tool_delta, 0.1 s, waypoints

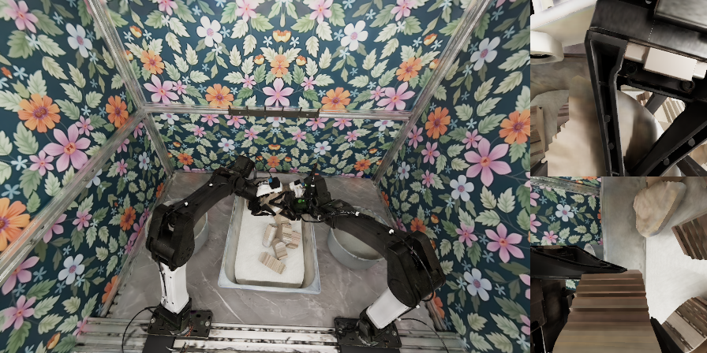R 50 657 469, -82 48 31, 48 87 -7, 50. L 37 656 476, 79 62 -5, -6 -1 -100, 81. Camera 865, 1 72 69, 100 -1 0

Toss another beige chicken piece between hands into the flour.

R510496506501502500492 L500500500500500501499
